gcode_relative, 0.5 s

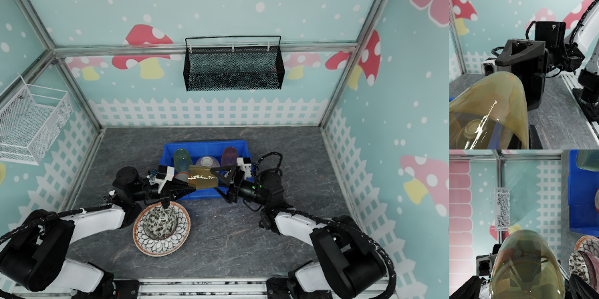R 287 -42 231, 39 92 0, 1 0 -100, 87. L 254 33 230, 8 -100 0, -100 -8 0, 4. Camera -127 -69 884, 64 0 -77, -1 -100 0

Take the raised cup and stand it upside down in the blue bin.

T1 G91 G1 X-0.5 Y0.5 Z-0.6 A0.0 B0.3 C0.0 S45.3
T2 G91 G1 X0.5 Y0.2 Z0.2 A0.0 B-0.1 C-0.2 S0.0
